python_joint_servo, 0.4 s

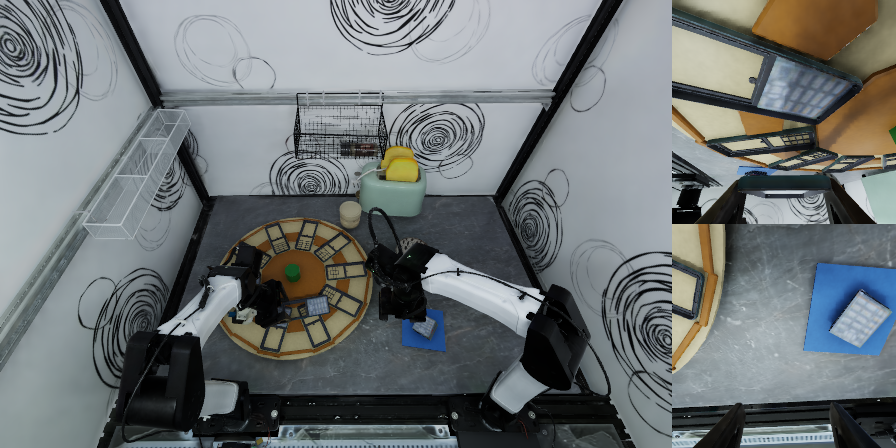R joints 48 95 76 -72 -1 51, 197 -89 129, -2 -1 -100, -7 -100 1, 62. L joints -8 78 45 -48 27 -109, 234 205 92, 12 -47 -87, 98 20 2, 53. Camera -123 66 885, 64 0 -77, 0 -100 0
right.servo_j([0.834, 1.659, 1.325, -1.258, -0.019, 0.888])
right.gripper.move(0.062)
left.servo_j([-0.133, 1.354, 0.793, -0.839, 0.471, -1.904])
left.gripper.move(0.053)

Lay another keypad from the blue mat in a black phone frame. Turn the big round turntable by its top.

right.servo_j([0.778, 1.614, 1.237, -1.203, -0.017, 0.555])
right.gripper.move(0.063)
left.servo_j([0.179, 1.287, 0.723, -0.873, 0.480, -1.811])
left.gripper.move(0.042)
